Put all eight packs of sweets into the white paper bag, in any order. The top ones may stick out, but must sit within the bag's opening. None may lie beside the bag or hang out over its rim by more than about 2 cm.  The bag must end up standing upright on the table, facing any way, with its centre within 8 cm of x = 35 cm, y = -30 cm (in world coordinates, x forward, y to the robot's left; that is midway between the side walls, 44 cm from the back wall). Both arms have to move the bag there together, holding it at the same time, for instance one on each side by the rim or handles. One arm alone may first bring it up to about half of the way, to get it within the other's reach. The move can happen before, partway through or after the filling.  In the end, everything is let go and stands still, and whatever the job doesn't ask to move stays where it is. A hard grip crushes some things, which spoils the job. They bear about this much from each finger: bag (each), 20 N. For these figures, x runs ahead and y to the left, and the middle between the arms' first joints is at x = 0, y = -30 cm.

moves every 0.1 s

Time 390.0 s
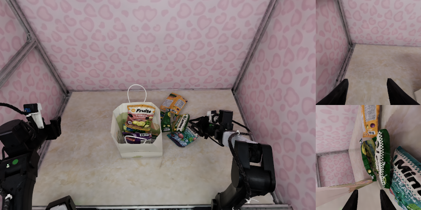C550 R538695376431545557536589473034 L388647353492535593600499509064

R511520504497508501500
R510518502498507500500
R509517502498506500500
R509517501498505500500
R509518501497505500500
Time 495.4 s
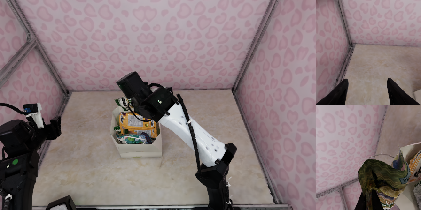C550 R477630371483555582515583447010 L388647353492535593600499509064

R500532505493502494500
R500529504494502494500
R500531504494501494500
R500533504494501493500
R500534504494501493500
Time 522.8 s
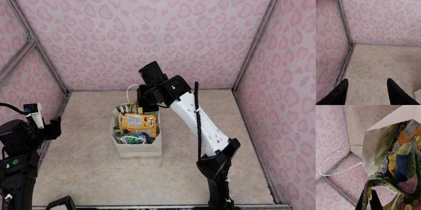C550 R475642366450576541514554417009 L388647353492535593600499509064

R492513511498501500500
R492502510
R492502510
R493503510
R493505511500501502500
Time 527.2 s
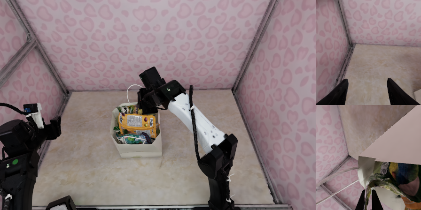C550 R475651372450576541513553416009 L388647353492535593600499509065

R499504505
R499505505
R499505504
R499505504
R499505503
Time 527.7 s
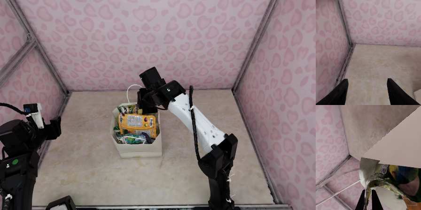C550 R474651373449575542513554417009 L388647353492535593600499509065

R500504502
R500503501
hold
hold
hold
R500502500500500500513
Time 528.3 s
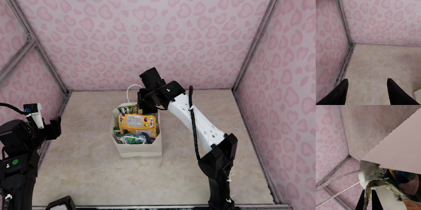C550 R474652373449576542513555417011 L388647353492535593600499509065

R500503500500500500513
R500505500499500500507
R501506498
R502506498
R502506497
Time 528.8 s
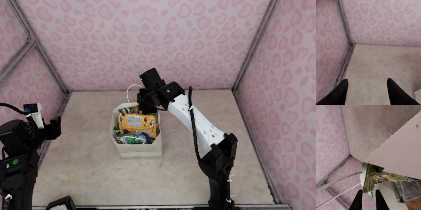C550 R474652374449575543513556418020 L388647353492535593600499509065

R502504497
R502503497
R502503497
R502503497
R503503497
R503503497
R502503497
R501503498
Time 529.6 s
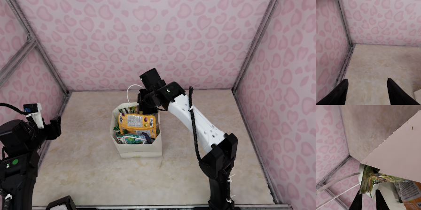C550 R474653373449575542513555417020 L388647353492535593600499509065

R500502499
hold
hold
hold
hold
R504489496
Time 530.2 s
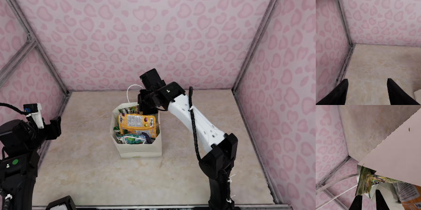C550 R475653373450576541513554417020 L388647353492535593600499509065

R510479492
R514468489503498500500
R516460489506496500500
R516460489509492499500
R515461489511488497500
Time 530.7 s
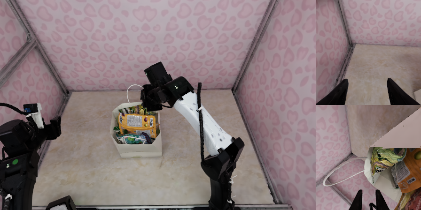C550 R479642370448574544516558420020 L388647353492535593600499509065

R511469490513484495500
R508475491514482493500
R506480491515480492500
R505479492515480492500
R505477493516480492500
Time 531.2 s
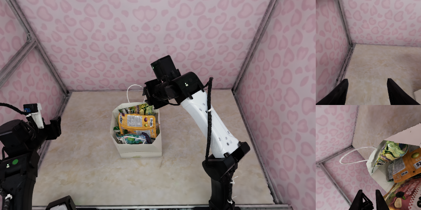C550 R483632367444570545534568436020 L388647353492535593600499509065

R504476493517480492500
R501489497512485493500
R499503500506490494500
R497509503502494496500
R497508504500496497500
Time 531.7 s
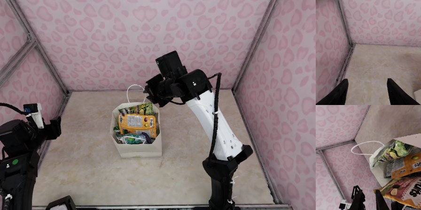C550 R485626364442567546546573450020 L388647353492535593600499509065

R497506504500497498500
R496505504
R496506505
R496507505
R497504504
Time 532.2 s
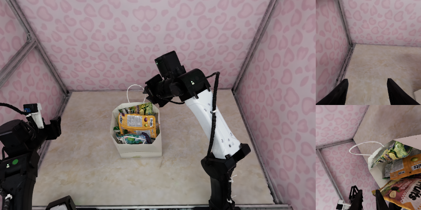C550 R484628365442569544548572451020 L388647353492535593600499509065

hold
R500497500
R500497500
hold
hold
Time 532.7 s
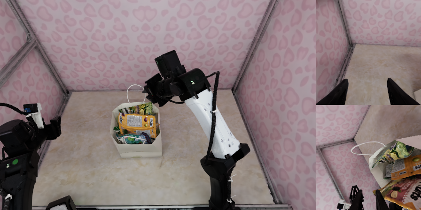C550 R484627365441568544548573452020 L388647353492535593600499509065

R500503500
R500502500
hold
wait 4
R515497500505500498540
R529492501509500496540
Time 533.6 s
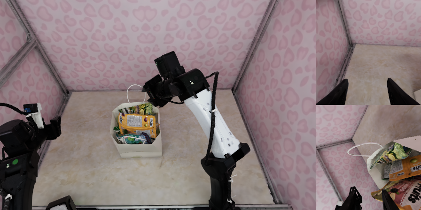C550 R485630366444570543550571450049 L388647353492535593600499509065

R536484500513499496540
R540467497520498497533
R541465494523497496523
R537470494521497496508
R539476494521498494500
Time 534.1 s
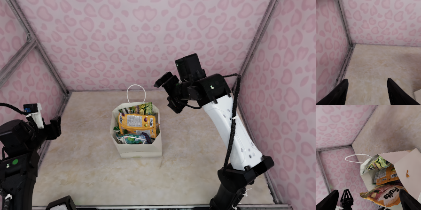C550 R501627364448567552555574460092 L388647353492535593600499509065

R540480495522498492500
R535483494520498492500
R536481492521498491500
R537482491522498490500
R533486492519499491500
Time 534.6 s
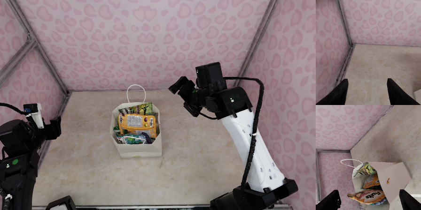C550 R517627361454563562564572473092 L388647353492535593600499509065

R533487490519500490500
R530488490519499490500
R529491490518499490500
R521488494515500492500
R516487496514499493500
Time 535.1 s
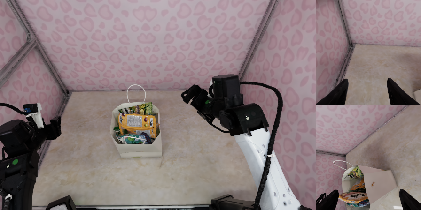C550 R527628356460559570571568483092 L388647353492535593600499509065

R513489497512500494500
R515493495511500494500
R513491494511500494500
R512489495511500495500
R510489496510501496500
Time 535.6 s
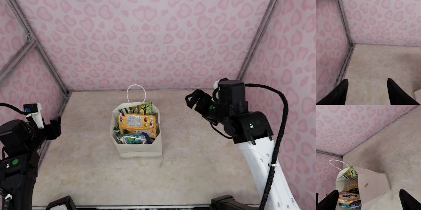C550 R532629354464557574576564488092 L388647353492535593600499509065

R511490497509501496500
R510491497509501496500
R510490497509501497500
R506489498508501498500
R504487499507500499500
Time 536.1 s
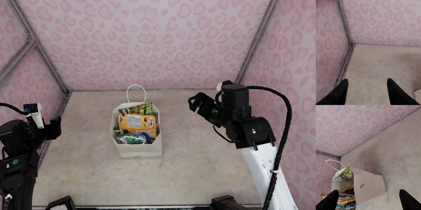C550 R534630353466556576578562490092 L388647353492535593600499509065

R503487500507500499500
R503488500506500499500
R502488500506500500500
R502488500506501500500
R501489499505501500500
